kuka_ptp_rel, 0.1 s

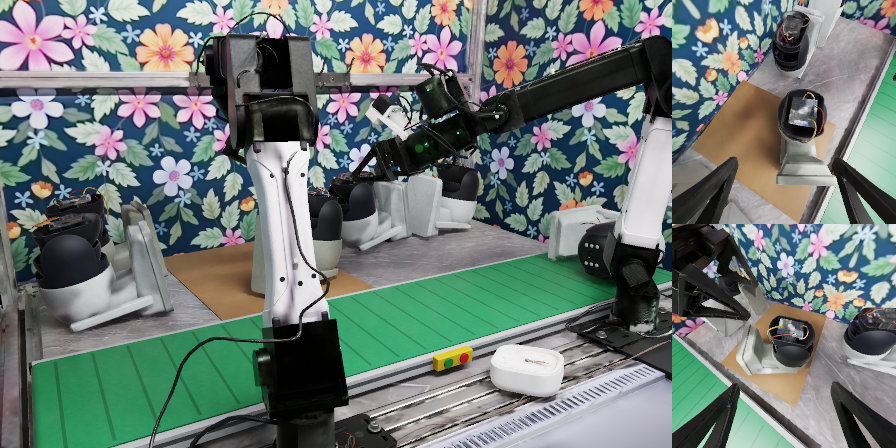R joints 42 83 62 -6 8 9, 361 -31 231, 75 46 -47, 49 -87 -7, 95. L joints -12 116 120 -60 29 38, 469 107 242, 35 -58 -73, -87 -50 -2, 96. Camera -436 544 411, 81 -51 -27, -53 -85 1

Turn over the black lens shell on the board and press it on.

R: PTP_REL {A1 -4.07, A2 -1.60, A3 3.08, A4 -5.49, A5 -3.42, A6 -2.83}
R: GRIP(95.9)
L: PTP_REL {A1 -0.42, A2 2.08, A3 2.25, A4 -1.17, A5 0.42, A6 0.96}
L: GRIP(96.2)
